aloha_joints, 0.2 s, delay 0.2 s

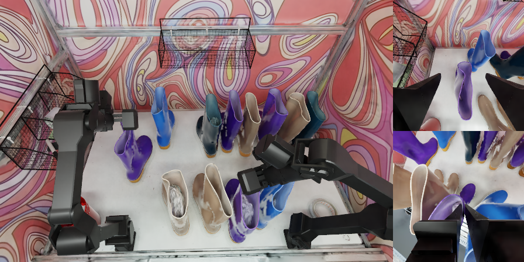R joints 67 60 82 -85 9 44, 104 -130 278, 32 34 -88, 38 -90 -21, 3. L joints 2 68 93 -70 1 0, 287 313 349, 71 1 -71, 2 -100 0, 86. Camera -208 43 874, 64 0 -77, -1 -100 -1
[0.032, 1.180, 1.616, -1.219, 0.009, 0.007, 1.00, 1.167, 1.053, 1.423, -1.479, 0.161, 0.776, 0.04]

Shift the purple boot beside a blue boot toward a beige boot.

[0.032, 1.180, 1.616, -1.219, 0.009, 0.007, 1.00, 1.177, 1.023, 1.346, -1.429, 0.154, 0.764, 0.32]
